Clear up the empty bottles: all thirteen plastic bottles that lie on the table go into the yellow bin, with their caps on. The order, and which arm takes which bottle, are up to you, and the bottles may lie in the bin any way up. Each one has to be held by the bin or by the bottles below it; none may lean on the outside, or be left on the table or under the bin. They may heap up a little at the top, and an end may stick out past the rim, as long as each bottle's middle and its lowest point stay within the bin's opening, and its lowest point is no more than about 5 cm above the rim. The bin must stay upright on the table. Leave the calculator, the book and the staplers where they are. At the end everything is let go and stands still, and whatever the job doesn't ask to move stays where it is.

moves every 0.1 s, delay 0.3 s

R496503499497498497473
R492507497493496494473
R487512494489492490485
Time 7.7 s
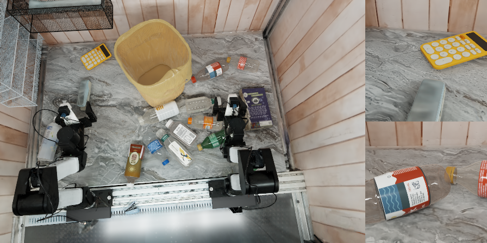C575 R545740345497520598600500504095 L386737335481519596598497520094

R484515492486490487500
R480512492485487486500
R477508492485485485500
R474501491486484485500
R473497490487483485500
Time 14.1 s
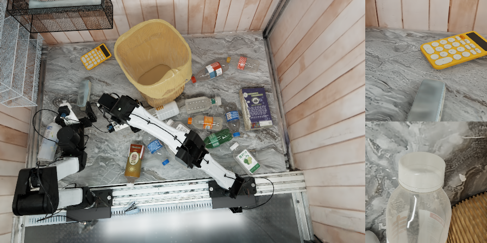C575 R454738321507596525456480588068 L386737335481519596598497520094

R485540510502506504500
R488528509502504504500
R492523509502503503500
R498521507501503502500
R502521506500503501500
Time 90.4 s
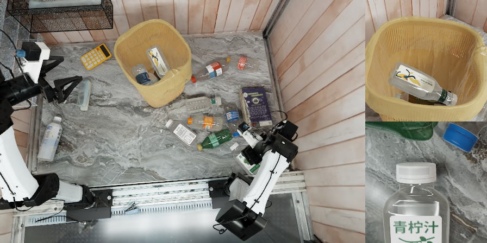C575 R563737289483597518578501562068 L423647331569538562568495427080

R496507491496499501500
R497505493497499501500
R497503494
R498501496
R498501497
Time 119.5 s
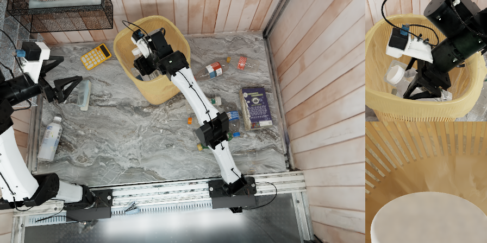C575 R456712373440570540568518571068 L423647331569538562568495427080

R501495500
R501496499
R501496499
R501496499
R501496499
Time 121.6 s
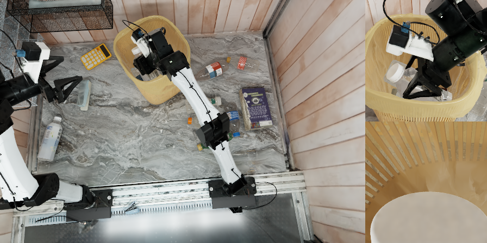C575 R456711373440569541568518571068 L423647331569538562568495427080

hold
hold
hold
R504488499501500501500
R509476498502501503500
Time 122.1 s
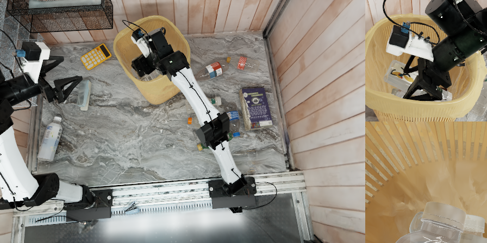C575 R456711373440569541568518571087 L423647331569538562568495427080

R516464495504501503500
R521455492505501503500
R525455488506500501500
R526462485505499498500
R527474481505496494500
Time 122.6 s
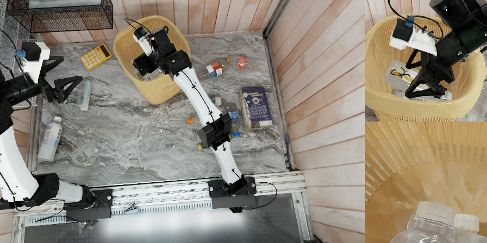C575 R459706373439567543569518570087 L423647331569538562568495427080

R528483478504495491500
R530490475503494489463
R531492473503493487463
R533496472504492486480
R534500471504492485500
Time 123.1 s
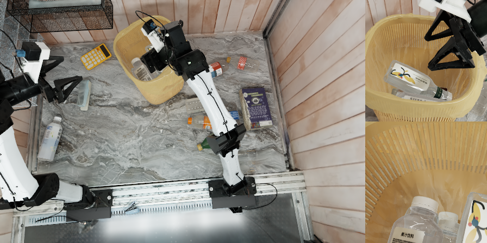C575 R471687366439563549568509573071 L423647331569538562568495427080

R535506469503491484500
R534507470504491484500
R533512471503489484500
R533517471502488483500
R532525473501487483500
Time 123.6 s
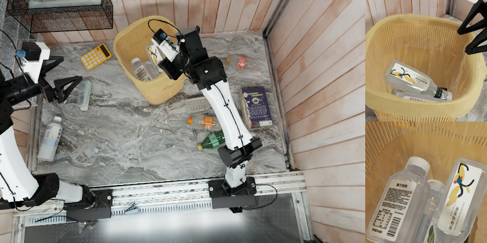C575 R483683356443567548563497578051 L423647331569538562568495427080

R530532473499487484500
R526538475497486485500
R523540478496486486500
R520542480495485487500
R519544480494485488500
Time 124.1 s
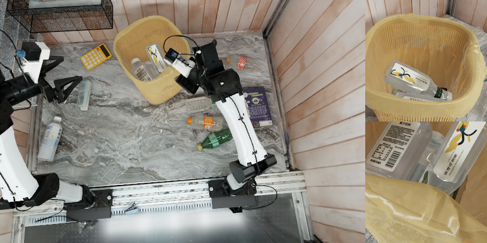C575 R496688344450574544551485585051 L423647331569538562568495427080

R517544480494485490500
R517543480493485490500
R515541481494485491500
R514541482494485492500
R515542481493486492500
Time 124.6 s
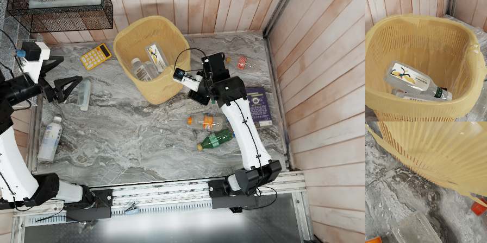C575 R505703337456584533537483591051 L423647331569538562568495427080

R515541482493486493500
R514541483493486493500
R514539484493487493500
R509528487494489495500
R508525488494491496500
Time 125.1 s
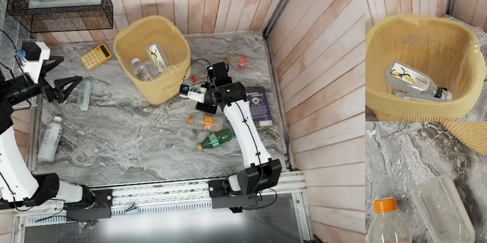C575 R513720330463591519521488597051 L423647331569538562568495427080

R508524489494493496500
R509527487492494496500
R508522488493495496500
R506519490493495496500
R506518490493496497500
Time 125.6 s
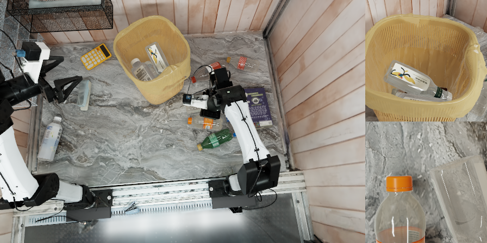C575 R517728326465593513513491599051 L423647331569538562568495427080

R506519490493497497500
R507519489492497496500
R505516490493497497500
R505515491493497497500
R505517489492498497500
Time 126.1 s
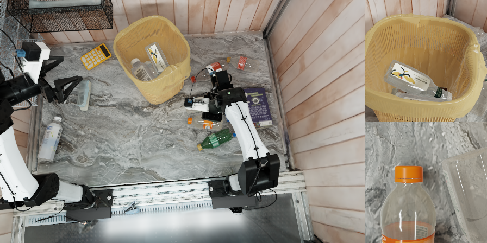C575 R518733325466594510510493599051 L423647331569538562568495427080

R505517489491498497500
R504515490492498497500
R504513492492498497500
R503513492492498497500
R503513491492498497500
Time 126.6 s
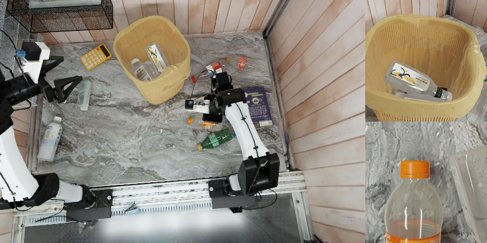C575 R519734324467594508509494599051 L423647331569538562568495427080

R503513491492499497500
R503513492492499497500
R503511493493499497500
R502507493495499498500
R502502495
R501499497
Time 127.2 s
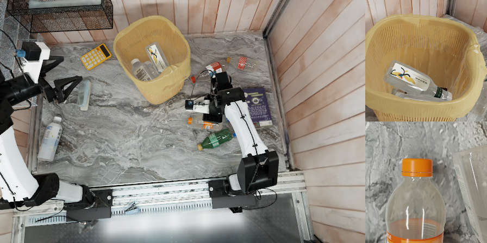C575 R520736323468595505508497600051 L423647331569538562568495427080

R500499498
hold
hold
hold
R491505505502501501500
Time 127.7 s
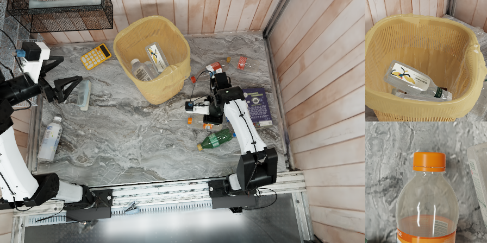C575 R520738322469595501507501600051 L423647331569538562568495427080

R482512509503503502500
R474518515505504504500
R468522519506506505500
R468526520506505505500
R468528519506504505500
R473531513505503504500
R478531509503502503500
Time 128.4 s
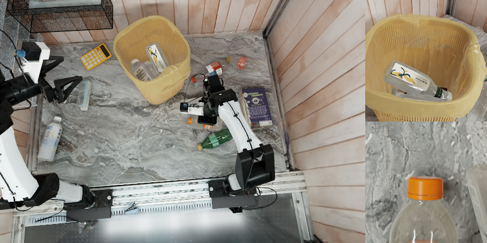C575 R513744324468594504508498600051 L423647331569538562568495427080

R485523508503502503500
R490520508502502502500
R493517506502502502500
R494518502500502501500
R494515501
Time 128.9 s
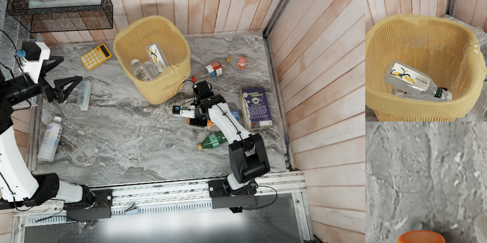C575 R507755324466594505508498600051 L423647331569538562568495427080

R494513501
R495511501500501501500
R495512500
R495511500
R496511499499501500500
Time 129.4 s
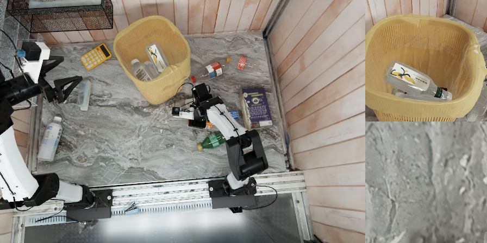C575 R506760324466594505509498600051 L423647331569538562568495427080

R496510498
R496508499
R497506500499501500460
R497504501499501500460
R497504502500501500466
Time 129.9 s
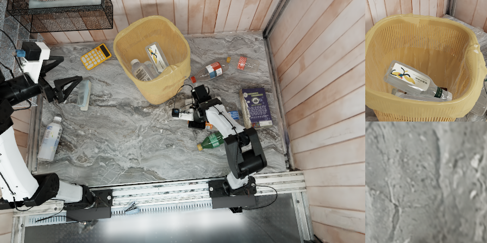C575 R506763323467594503509499600051 L423647331569538562568495427080

R497503502500501500467
R497503502500501500467
R497503502
R497503502
R498502502
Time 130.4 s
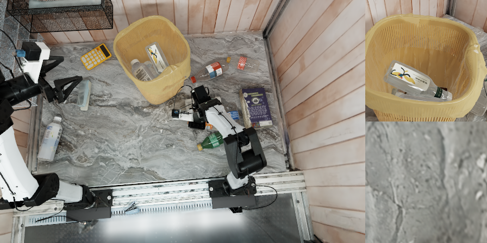C575 R506764323467594503509500600041 L423647331569538562568495427080

R499502502
R500502501
R500502501
R500502501
R500502501
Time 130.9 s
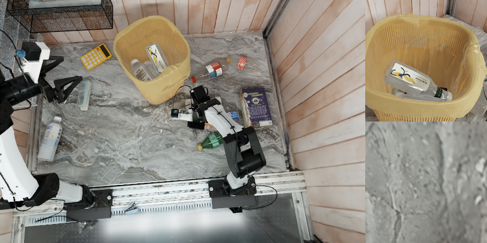C575 R505764323467594503510500600041 L423647331569538562568495427080

R500502501500500500514
R500501501500500500510
R500501501500500500509
R500498501
R500495501
R500495501
R502497500500501495500
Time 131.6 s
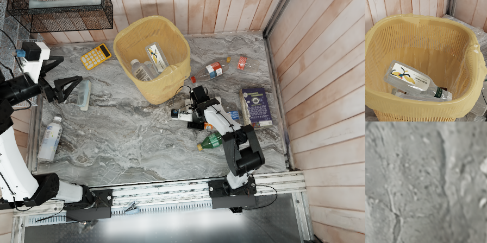C575 R505765323467595502510501600051 L423647331569538562568495427080

R504498499499501488500
R506498499498502485500
R508500497497502483500
R509503496496502484500
R507504495496502486500
R503501497497501489500
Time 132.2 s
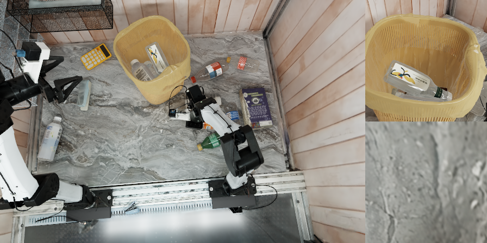C575 R505764324475597504509499600051 L423647331569538562568495427080

R500499499498500491500
R500500499499500493460
R501501498498500495460
R503502497498501496475
R503502498498501497479
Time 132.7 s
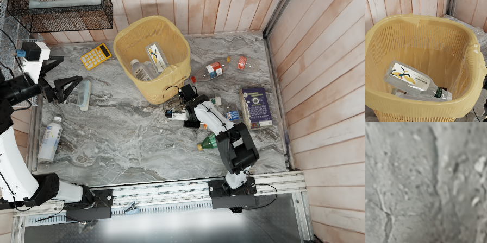C575 R505764324488599503509498600042 L423647331569538562568495427080

R503501498498501498479
R502501498498501498479
R501501498
hold
hold
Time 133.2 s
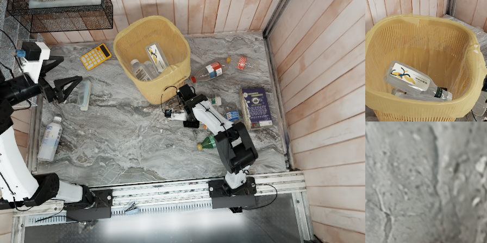C575 R505764324491600502509498600029 L423647331569538562568495427080

hold
hold
R503483496498499499490
R506466492496499498490
R506449492499499499490
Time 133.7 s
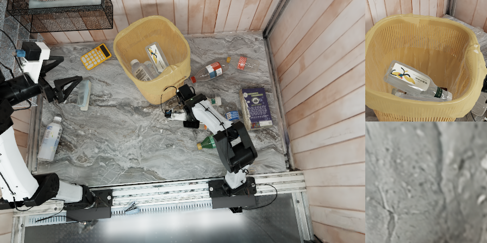C575 R505764323492600501510500599029 L423647331569538562568495427080

R507438491502499501490
R505432494507499504490
R501432498510499506490
R497435502513499507490
R495437503514498507490
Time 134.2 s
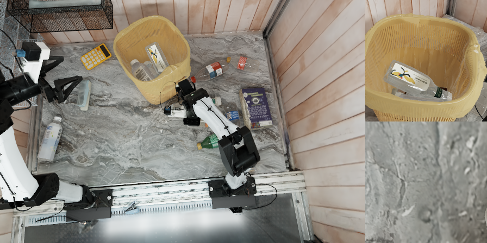C575 R506751323493600501510500599029 L423647331569538562568495427080

R493437505516498508490
R492435507517499509490
R492434508518500509490
R491434509519500510490
R491434509519501510490
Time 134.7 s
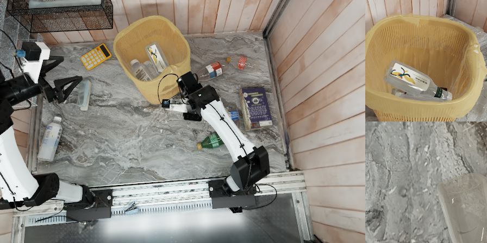C575 R503727325484597517509484598029 L423647331569538562568495427080

R492434509519501511490
R491432510520502512490
R491432510520502512490
R490431510521503513490
R490429511521503514490
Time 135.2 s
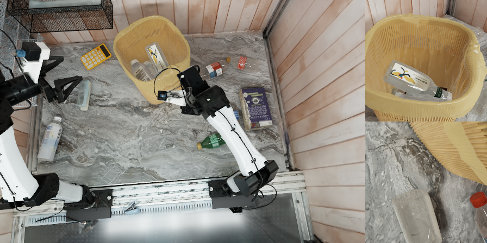C575 R499704329473589537512465593029 L423647331569538562568495427080

R489429513521504515490
R488427516522504516490
R485428520522505517490
R482432524522505517490
R477437529521505517490
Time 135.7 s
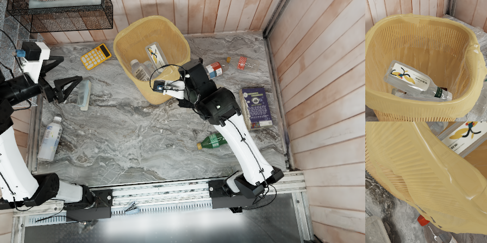C575 R495680333462574556520448583029 L423647331569538562568495427080

R475439532521505518490
R473445535519505518490
R474450536518505518490
R473458537516505518490
R473463537515505518490
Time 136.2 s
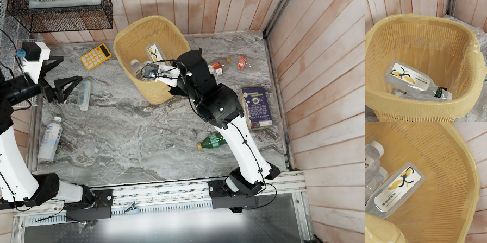C575 R487660340454554570533436570029 L423647331569538562568495427080

R473467538514505518490
R473468539514505519490
R474472540513505520490
R474475539511506520490
R476481538509507521490
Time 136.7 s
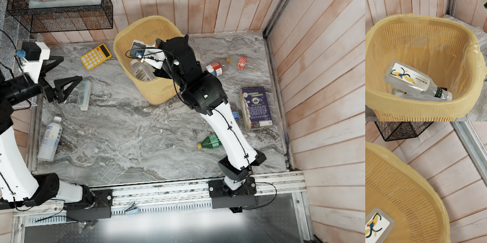C575 R476655353451540577545435562029 L423647331569538562568495427080

R478485536507507521490
R484494533503508520490
R487500532501509519490
R493505530498510518490
R498508528497511517490
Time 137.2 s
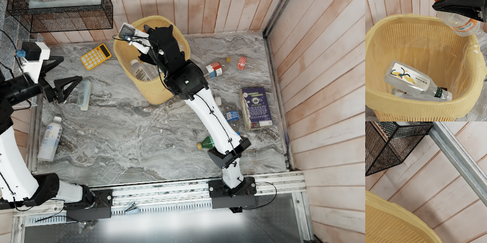C575 R466658367451531581558442557029 L423647331569538562568495427080

R504511525495512516490
R508514524495513515490
R511520523494514513490
R514527525492515511490
R516529525492515510490
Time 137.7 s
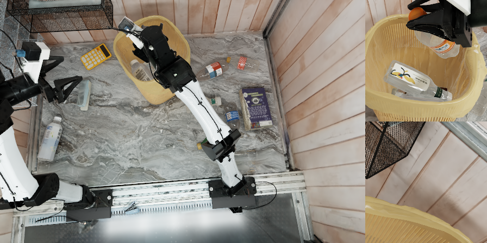C575 R462669375456536582570457557029 L423647331569538562568495427080

R517531524492515509490
R519535521491515508490
R519534520492514507490
R515524516495511506490
R513521515496510505490
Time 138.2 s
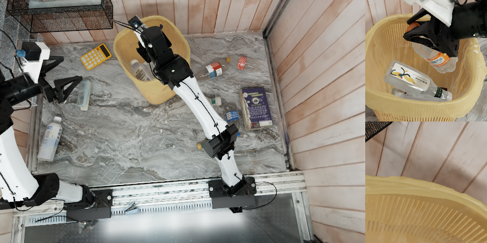C575 R466682381465545583582471550029 L423647331569538562568495427080

R511517514498509504490
R511517514498508504490
R510515513499507503490
R510513513499506502490
R509510512500506502490
